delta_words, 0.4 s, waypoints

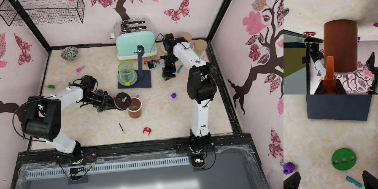R 129 814 564, -13 99 5, -8 -6 100, 95. L -139 803 342, 90 42 -14, 16 0 99, 14. Camera 915, -1 89 45, 100 1 0

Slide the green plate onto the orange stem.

R right 19 down 27 away 21 tipnear 3 cw 1 tipright 5 open 1 L right 0 tipaway 0 close 14
